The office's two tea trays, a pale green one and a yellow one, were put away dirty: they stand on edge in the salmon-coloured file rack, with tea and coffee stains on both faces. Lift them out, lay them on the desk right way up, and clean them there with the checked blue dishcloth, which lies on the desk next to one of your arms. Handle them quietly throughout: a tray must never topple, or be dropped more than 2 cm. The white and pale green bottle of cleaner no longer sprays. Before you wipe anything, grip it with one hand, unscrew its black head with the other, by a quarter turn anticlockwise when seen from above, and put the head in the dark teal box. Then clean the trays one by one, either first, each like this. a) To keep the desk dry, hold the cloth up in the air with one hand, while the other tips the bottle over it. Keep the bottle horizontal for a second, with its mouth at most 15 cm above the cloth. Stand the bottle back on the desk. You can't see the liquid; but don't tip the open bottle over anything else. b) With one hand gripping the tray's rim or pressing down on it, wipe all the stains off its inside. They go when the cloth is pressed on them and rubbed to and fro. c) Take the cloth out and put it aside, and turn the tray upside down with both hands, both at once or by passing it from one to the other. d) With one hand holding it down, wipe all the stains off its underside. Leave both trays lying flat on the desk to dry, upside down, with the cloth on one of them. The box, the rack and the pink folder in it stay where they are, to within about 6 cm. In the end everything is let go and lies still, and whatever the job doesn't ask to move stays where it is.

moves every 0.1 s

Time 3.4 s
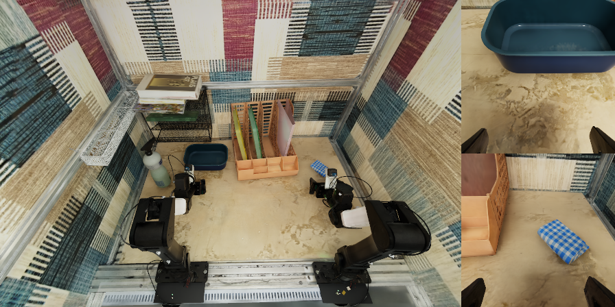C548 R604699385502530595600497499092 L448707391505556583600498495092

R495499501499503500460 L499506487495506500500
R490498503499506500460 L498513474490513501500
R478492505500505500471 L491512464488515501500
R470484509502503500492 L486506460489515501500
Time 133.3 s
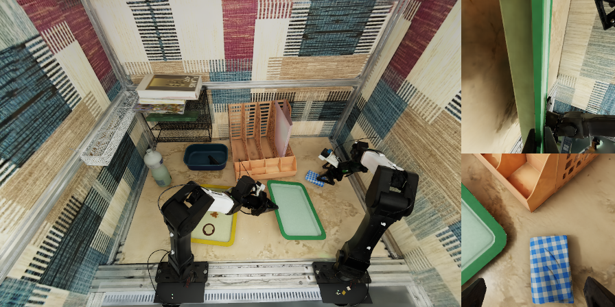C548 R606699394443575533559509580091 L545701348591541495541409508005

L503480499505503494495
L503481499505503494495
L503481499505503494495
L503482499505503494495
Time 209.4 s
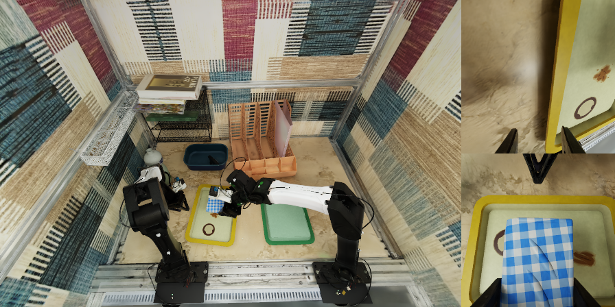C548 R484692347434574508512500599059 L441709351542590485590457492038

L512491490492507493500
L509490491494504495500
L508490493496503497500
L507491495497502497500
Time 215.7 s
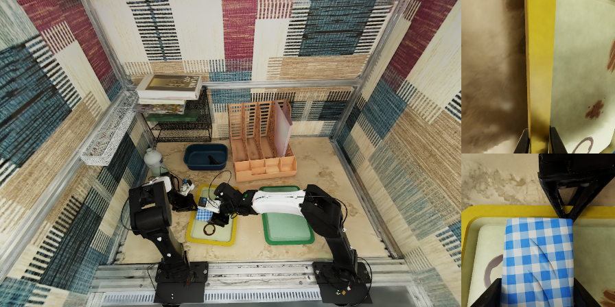C548 R472707344433574509511498599059 L453718356550587504586451491015

R506549520499498495490
R512548527498499493490
R517544534497499492490
R514536539497499493490
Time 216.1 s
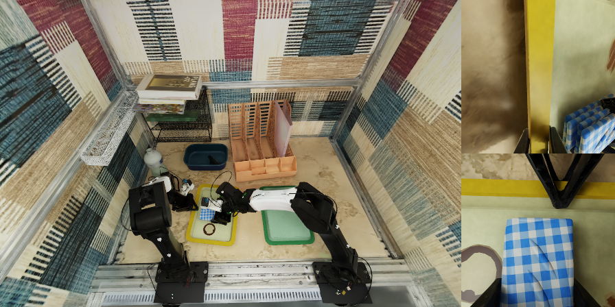C548 R473715350435576506509500600059 L453718356550587504587451491015

R513534542498500492490
R514531541498501492490
R515529538497501493490
R517528533497501493490
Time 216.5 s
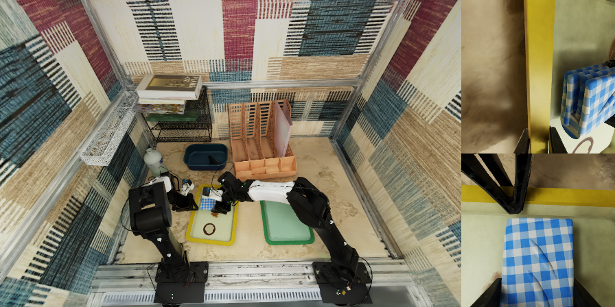C548 R473715363434575507509499600059 L453717356550587504587451490015

R518527531497502493490
R518525525497501494490
R515524521497501495490
R512520512496502495490
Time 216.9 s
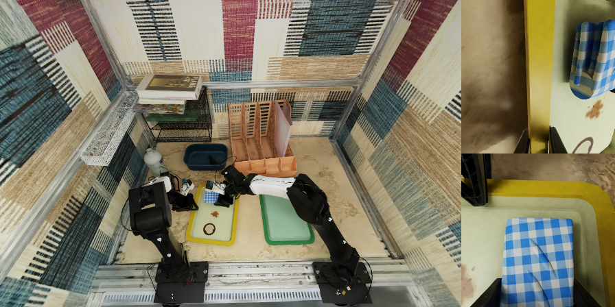C548 R477715371434575509511498599059 L453717356550587504587451490015

R509517505495503494490
R501513496496502496490
R496509492498503498490
R495512485499503499490
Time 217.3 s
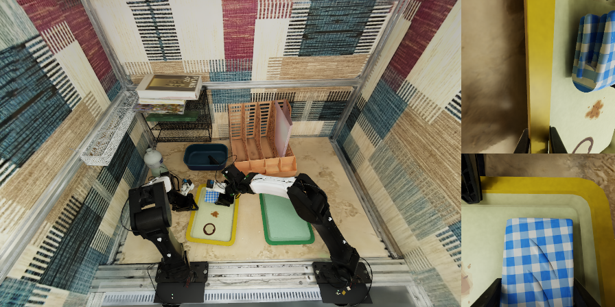C548 R477715371435575510512498599059 L453717356550587504587451490015

R494515476
R497519466498502497490
R500523460496502496490
R502525456495502495490
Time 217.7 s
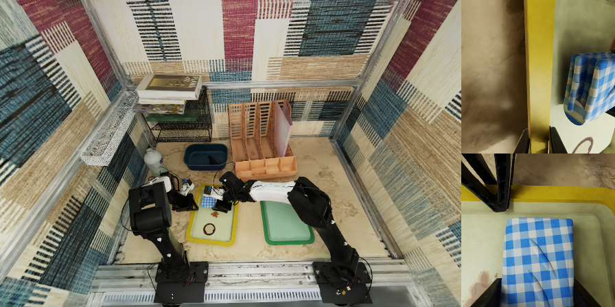C548 R475715363434574513513495599059 L453717356550587504587451490015

R504526455494502494490
R503525451494501494490
R504524450494501495490
R510523447494501495490
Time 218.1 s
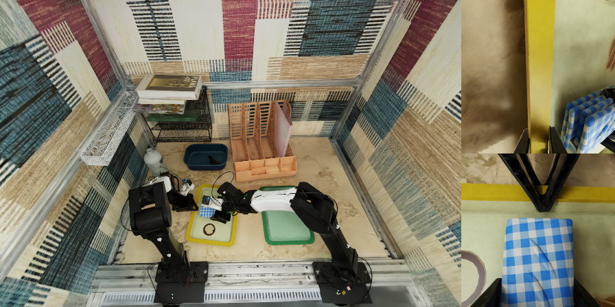C548 R473715350433573513514495599059 L453717356550587504586451490015

R514521446493502494490
R524523450493501489490
R531525454492501484490 L499501502
R530526469493501484490 L499501502
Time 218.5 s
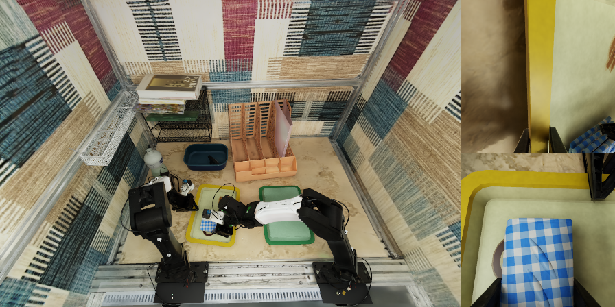C548 R476715335434575510511497599059 L453717355550586503586450490015

R531524484493500482490 L499501502
R531522493494499481490 L499501502
R529519510495498483490 L499501502
R526516525496497485490 L499501502
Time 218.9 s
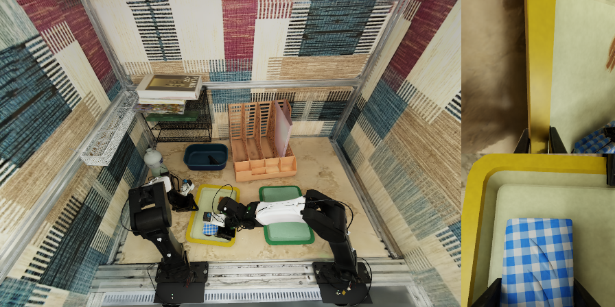C548 R479715334440580507509498600059 L453717355550586503586450490015

R522516525496497488490 L499501502
R520518534497499489490
R516522534496499491490
R514525532496499491490
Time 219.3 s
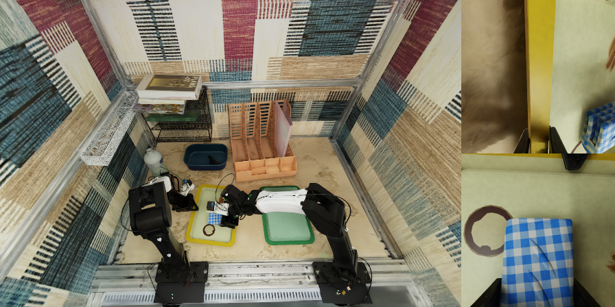C548 R483715345444583507509498600059 L453717356550586503586450490015

R512524534496499492490
R511522540497501493490
R506520534497503495490
R502518523497504497490
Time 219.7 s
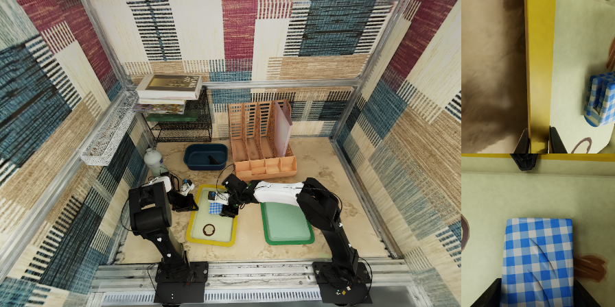C548 R484715357445583508512498599059 L453717356550586504586450490015

R499516496497504498490
R495515477498505498490
R496516462498504497490
R499517452497503496490
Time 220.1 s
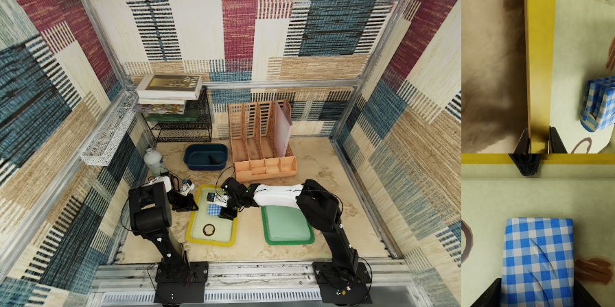C548 R482715352444582511515497599059 L453717356550586504586450490015

R503517450496502495490
R503516452495502495490
R503515454495501495490
R503515465496501495490
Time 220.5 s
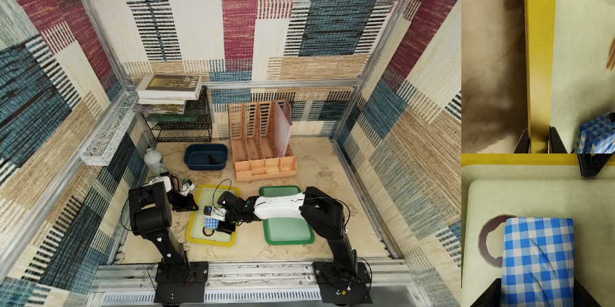C548 R480715338443582510513498599059 L453717356550586504586450490015

R500513475496499497490
R497510486497498498490
R491507506498497502490
R484504521499496507490
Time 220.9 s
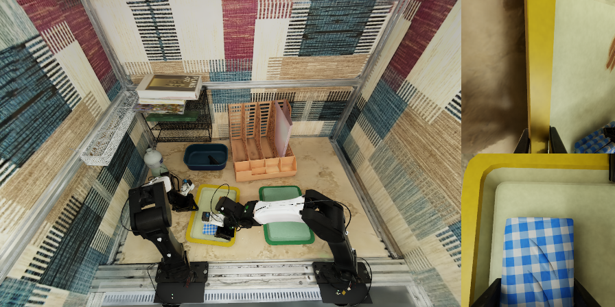C548 R478715333442581507510499599059 L453717356550586504586450490015

R483504525500497507490
R488512535500498505490
R496521540499499501490
R499526540
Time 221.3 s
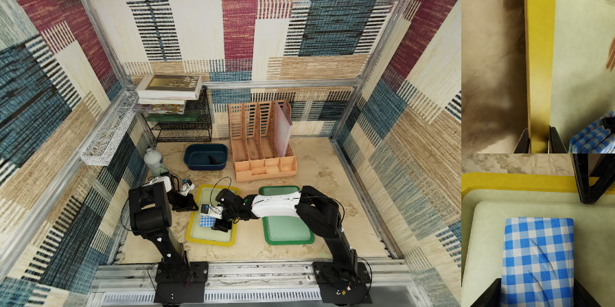C548 R475715343437577506509499600059 L453717356550586504586450490015

R504529542498500496490
R507531541498500494490
R509532533498501493490
R512532531497501492490
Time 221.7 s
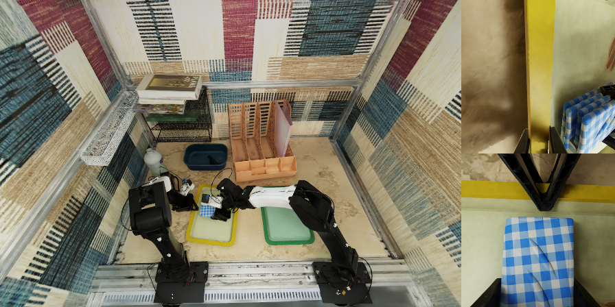C548 R473716354434575506508499600059 L453717356550586504586450490015

R513532533497501492490
R514530538498502493490
R516527540498502494490
R519526534498502494490
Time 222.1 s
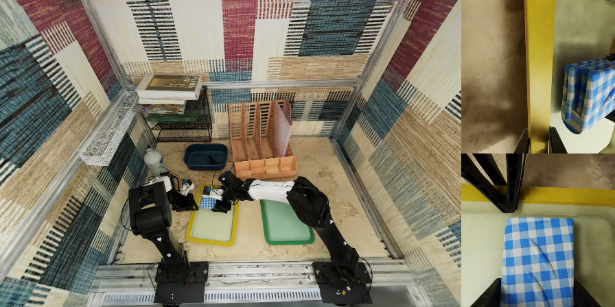C548 R474715364434575507509498600059 L453717356550586504586450490015

R518525530497502494490
R517524522497501494490
R514521517497501495490
R513514508496501495490
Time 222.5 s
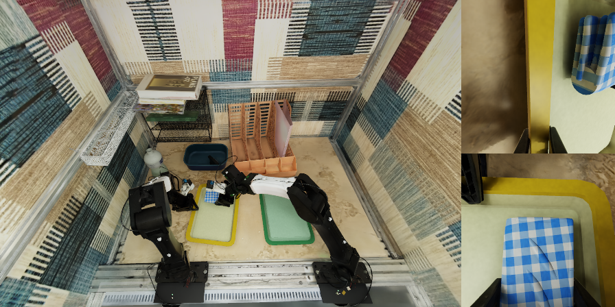C548 R477715371435575509511497599059 L453717356550586504586450490015

R511507502495501494490
R510490497495502495490
R510474494495503496490
R524462497496509501490
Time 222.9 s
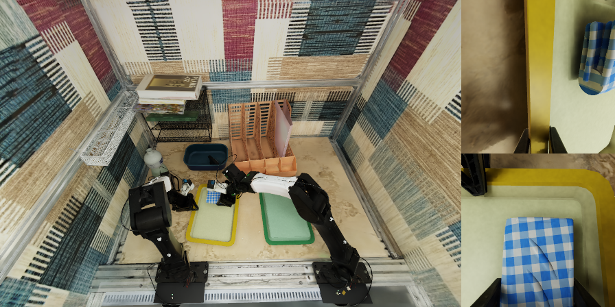C548 R480713369438578507512501599059 L453717356550586504586450490015

R538453503497516506490
R542463504498517506490
R536480509498516505490
R526496512497513503490
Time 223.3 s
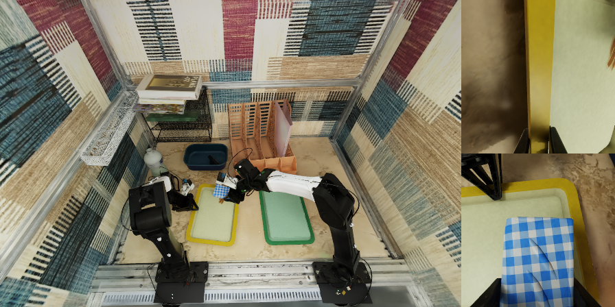C548 R491700368434574514524503597059 L453717356550586504586450490015

R522506508496511501490
R518505507497509501490
R515499507498508501490
R512495509500507502490
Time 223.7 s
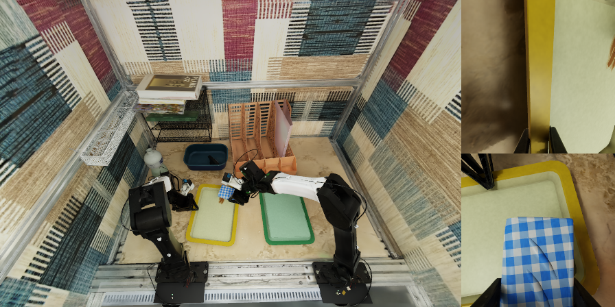C548 R496702367435574516530506595059 L453717356550586504586450490015

R512495509500506502490
R513498508499506501490
R513500507499506501490
R511500507499506501490
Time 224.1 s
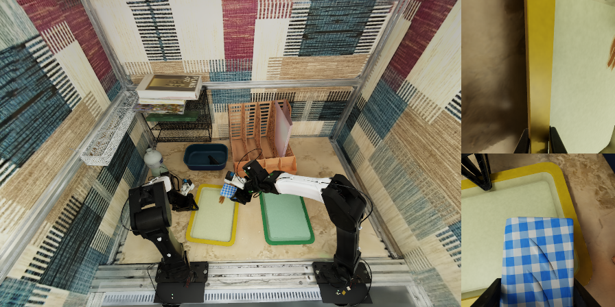C548 R498700367435574518533507594059 L453717356550586504586450490015

R508500507499505500490
R505500508500504500490
R505501508500503500490
R505501508500503500490
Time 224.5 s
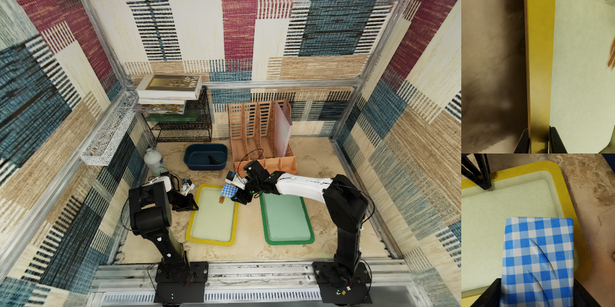C548 R499700368435573518534507594059 L453717356550586504586450490015

R504501508500503500490
R504501506
R502501504
hold
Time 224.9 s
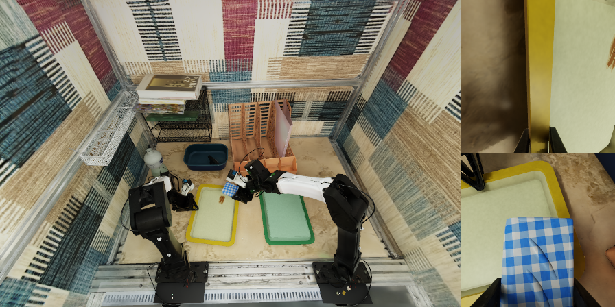C548 R500700369435573520536507593059 L453717356550586504586450490015

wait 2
R490505497497495499490
R480508493495490499490
R466512493493485499490
R458519491492482498490
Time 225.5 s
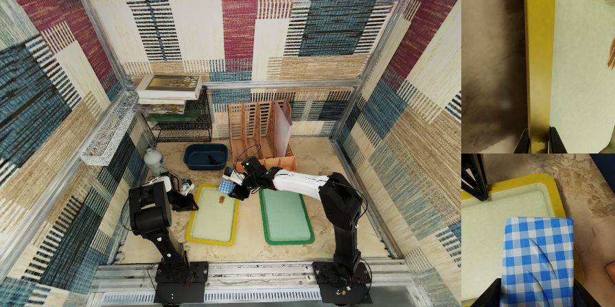C548 R494699372433572516531508595059 L453717356550586504586450490015

R462524487491483496490
R462526486493484497490
R461525489496485499490
R467522493497488500490
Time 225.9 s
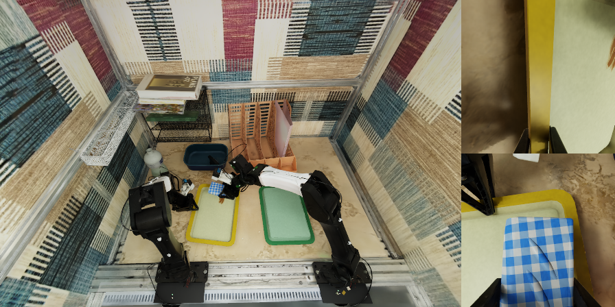C548 R482703373431572506520511597059 L453717356550586504586450490015

R473528492498491501490
R478533490498493501490
R482535485499494501490
R484536481499495501490
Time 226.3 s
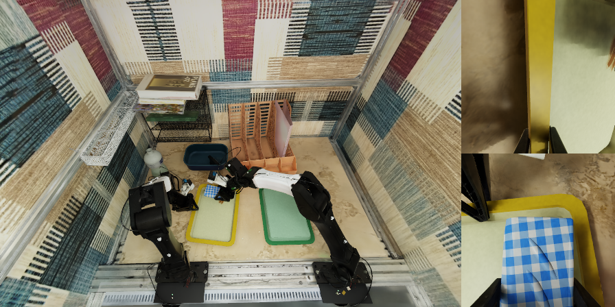C548 R477709373430571504517511598059 L453717356550586504586450490015

R490534471498496500490
R495535465497497498490
R496529462497498497490
R496519462497499498490
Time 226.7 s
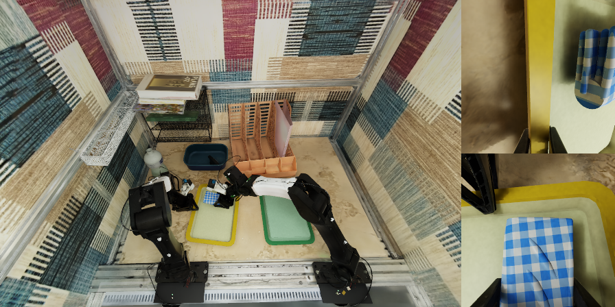C548 R476715367429570506516509598059 L453717356550586504586450490015

R497519455495497496490
R500519452493496495490
R504520462492495494490
R508520472491494493490
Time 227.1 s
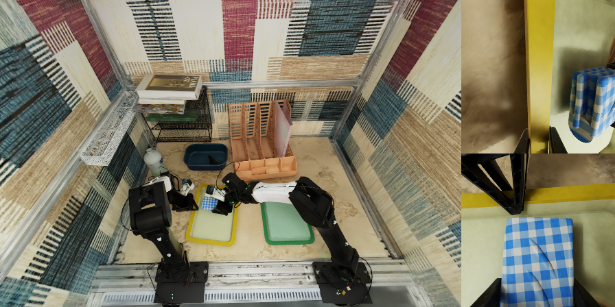C548 R474715360428570505515508599059 L453717356550586504586450490015

R510522489491494492490
R512524499491494491490
R512524511492495492490
R511525522494496493490
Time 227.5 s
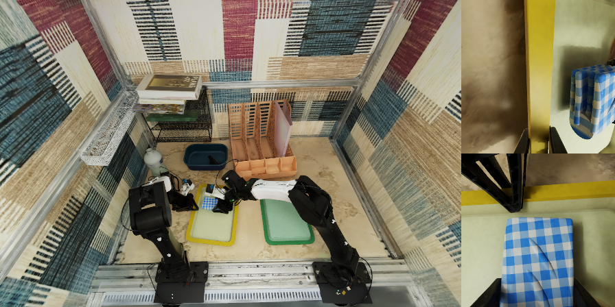C548 R475715361430571501512511599059 L453717356550586504586450490015

R511524524495497494490
R511523521496497495490
R509520510496498496490
R507518503496499496490
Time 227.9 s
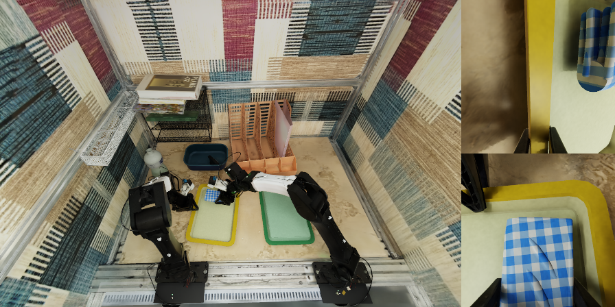C548 R477715372430571502514511598059 L453717356550586504586450490015

R501515492496499497490
R497512486497499497490
R494513478497499498490
R493514473
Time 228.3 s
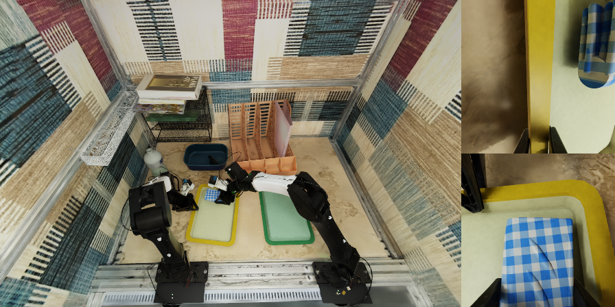C548 R477715372430571503515511598059 L453717356550586504586450490015

R493516463498499498490
R493518454496498497490
R496519450494497496490
R498519451493496495490
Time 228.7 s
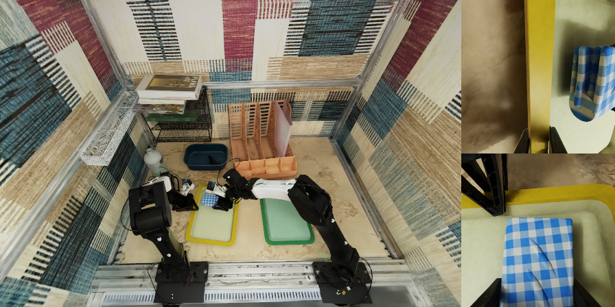C548 R475715364428569505515508598059 L453717356550586504586450490015

R503519460493496494490
R507519466492495493490
R510520479492495492490
R512522489492494491490
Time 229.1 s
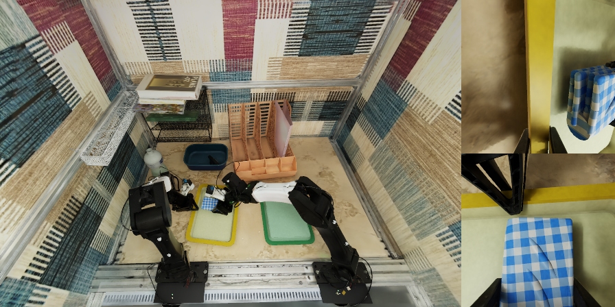C548 R475715360428570504514509599059 L453717356550586504586450490015

R512523501492494491490
R512524513492495491490
R510523523494497494490
R511523525495498495490
